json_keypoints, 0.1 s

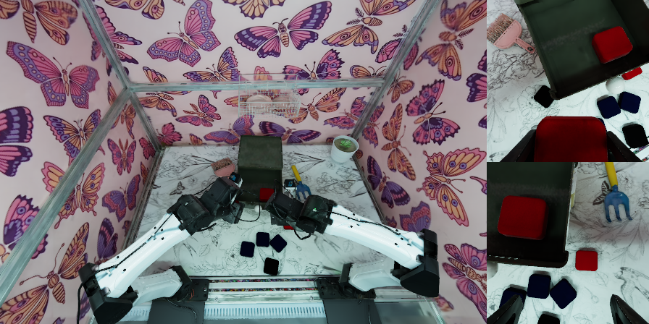R 214 -87 211, 54 1 -84, 2 -100 0, 83. L 226 107 249, 52 -30 -80, -48 -88 1, 59. Camera -105 61 898, 63 0 -78, -1 -100 -2
{"right": {"points": [150.1, -88.6, 312.7, 213.6, -35.7, 211.5, 215.3, -139.1, 211.4]}, "left": {"points": [164.2, 142.3, 345.9, 206.9, 71.9, 250.0, 245.1, 141.5, 248.8]}}

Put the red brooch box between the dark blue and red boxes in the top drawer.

{"right": {"points": [148.3, -99.4, 288.9, 218.6, -41.1, 195.1, 217.8, -145.7, 188.0]}, "left": {"points": [184.3, 121.0, 352.7, 243.5, 76.2, 256.6, 257.7, 111.4, 256.4]}}
